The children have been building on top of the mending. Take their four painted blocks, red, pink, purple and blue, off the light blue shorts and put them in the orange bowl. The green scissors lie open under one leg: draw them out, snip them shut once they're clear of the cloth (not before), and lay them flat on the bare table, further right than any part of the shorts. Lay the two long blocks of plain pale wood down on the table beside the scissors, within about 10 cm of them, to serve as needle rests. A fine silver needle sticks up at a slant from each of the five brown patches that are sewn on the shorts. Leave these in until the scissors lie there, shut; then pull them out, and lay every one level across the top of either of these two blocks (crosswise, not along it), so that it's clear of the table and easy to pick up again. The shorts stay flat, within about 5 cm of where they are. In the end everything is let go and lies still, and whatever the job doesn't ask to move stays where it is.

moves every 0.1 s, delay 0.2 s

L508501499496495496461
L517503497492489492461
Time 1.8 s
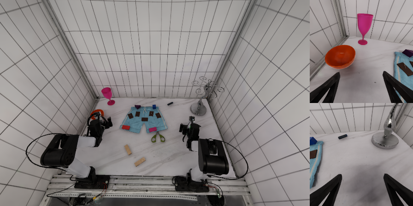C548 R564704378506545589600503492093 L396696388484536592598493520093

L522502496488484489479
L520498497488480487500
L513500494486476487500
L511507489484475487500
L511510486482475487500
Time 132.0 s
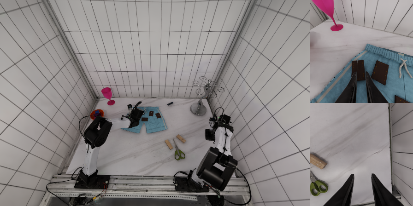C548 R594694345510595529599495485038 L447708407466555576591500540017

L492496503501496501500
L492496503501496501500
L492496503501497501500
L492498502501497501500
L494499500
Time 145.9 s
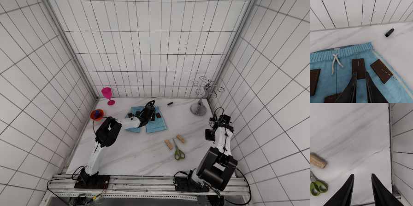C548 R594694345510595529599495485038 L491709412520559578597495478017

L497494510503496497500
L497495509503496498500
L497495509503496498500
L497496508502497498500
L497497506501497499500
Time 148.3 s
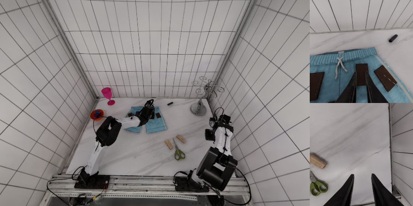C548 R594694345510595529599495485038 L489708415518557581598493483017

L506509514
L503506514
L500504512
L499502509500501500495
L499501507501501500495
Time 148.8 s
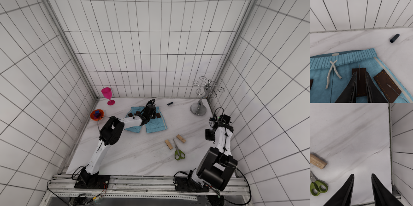C548 R594694345510595529599495485038 L492712419518557580598493483017

L500500505501501500493
L499499504
L500497504
L500496505
L500496505
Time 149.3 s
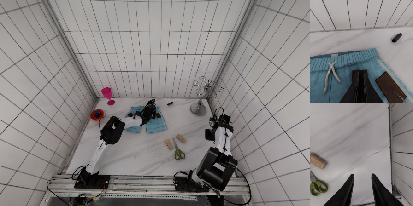C548 R594694345510595529599495485038 L492713420518557580598493483009

L499497504
L499498502500501500491
L500499501500501499491
hold
hold
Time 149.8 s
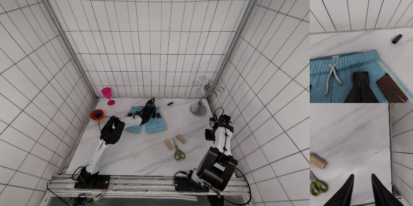C548 R594694345510595529599495485038 L491712421518557580598494482000

hold
L502495505
L502491509
L503487514
L501488514
L499482507498500502500
L497478500497500504500
L503481483494504506500
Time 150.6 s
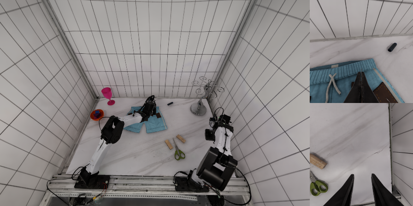C548 R594694345510595529599495485038 L493706426521553582598490481000

L509481471493507507500
L514483459492511508500
L519480453493513508500
L522483447493515508500
L522489447492516508500
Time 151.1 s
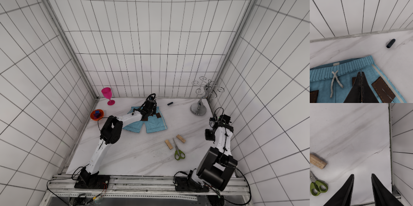C548 R594694345510595529599495485038 L494704422522560577597495476000

L518494448491515509500
L515495449491515509500
L514494448491515509500
L515492447491515509500
L516491447492515509500
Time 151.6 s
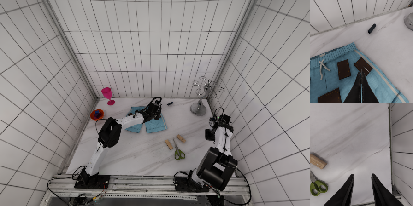C548 R594694345510595529599495485038 L504704405530569565591500458000

L515492447492515509500
L514491447492515509500
L513490448492515509500
L513487449492515509500
L514484450492515508500
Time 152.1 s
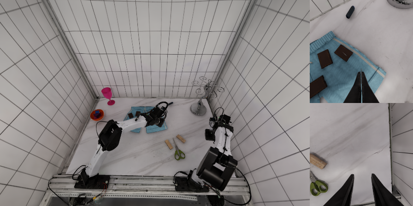C548 R594694345510595529599495485038 L512707386533580549580504440000

L515483450492515507500
L514487449492514508500
L512492448491515509500
L512496447491515510500
L510504448490515511500
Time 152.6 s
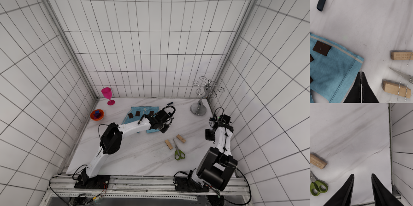C548 R594694345510595529599495485038 L520703370536586536568503426000

L507512450490514512500
L501517460491511512500
L497521467492508511500
L496520474494507510500
L497519477495506508500
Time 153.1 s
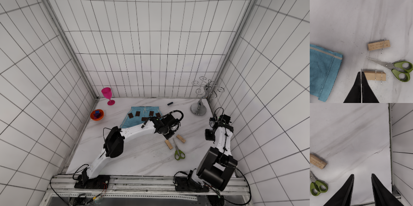C548 R594694345510595529599495485038 L526703357535590525556501417000

L498516479496505507500
L497514483497504506500
L496513487497502505500
L495514490498502504500
L495516490498501504500
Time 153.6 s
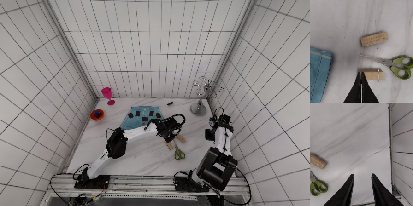C548 R594694345510595529599495485038 L527708352532593520551501414000

L495518490498501504500
L495518491498501504500
L496515491498501504500
L495514491498501504500
L494512491498501504500
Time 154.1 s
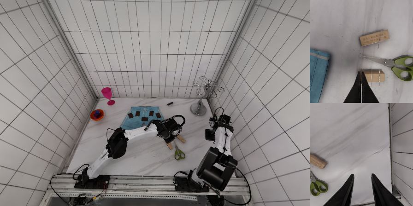C548 R594694345510595529599495485038 L527710352532593519551500414000

L494511491498501504500
L494510491498501504500
L494509491498501504500
L495508491498501504500
L496505493499501503500
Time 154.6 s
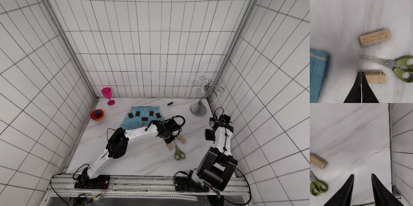C548 R594694345510595529599495485038 L527712352531593519551500414000

L496504495
L496503497
L497501500
L499498501
L500498501
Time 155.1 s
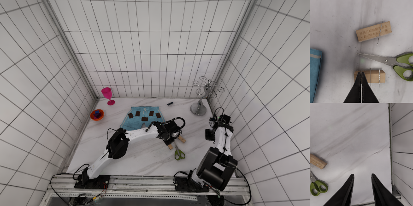C548 R594694345510595529599495485038 L526714350529594517550500413000

L500498501
L501498501
L501498501
L501498501
L501498501
L501498501
L501498501
L501498501
L501498501
L501498501
L501498501
L501498501
L501498501
L501498501500500500514
L501498501500500500510
L501498501500500500507
hold
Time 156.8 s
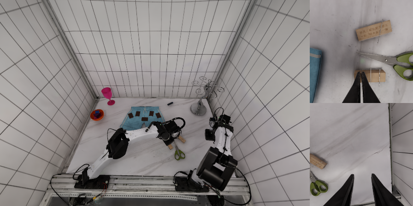C548 R594694345510595529599495485038 L526713350529594517550500413011

L498503499
L498503499
L499503500
L499491500
L499478500
